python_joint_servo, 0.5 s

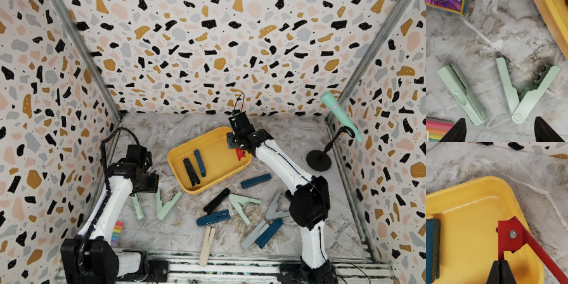R joints 32 121 112 -44 11 16, 486 -46 191, 62 15 -77, 21 -98 -2, 2. L joints -1 79 64 -62 -1 0, 276 301 155, 25 1 -97, -2 -100 -1, 60. Camera -90 33 986, 57 2 -82, 2 -100 -1
right.servo_j([0.553, 2.115, 1.955, -0.765, 0.187, 0.279])
right.gripper.move(0.002)
left.servo_j([-0.025, 1.375, 1.125, -1.076, -0.024, -0.007])
left.gripper.move(0.060)

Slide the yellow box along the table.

right.servo_j([0.612, 2.445, 2.072, -0.595, 0.226, 0.310])
right.gripper.move(0.000)
left.servo_j([0.017, 1.342, 1.096, -1.085, -0.007, 0.027])
